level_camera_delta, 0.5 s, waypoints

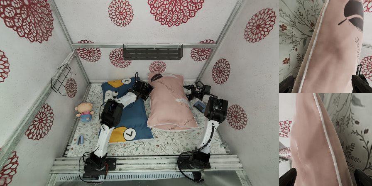R 429 806 711, -64 35 68, 22 94 -28, 92. L 100 763 660, 62 56 56, 46 -83 32, 92. Camera 882, 0 76 65, 100 -1 0

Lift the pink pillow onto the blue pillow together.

R483498501500501499501 L522517506500499500501
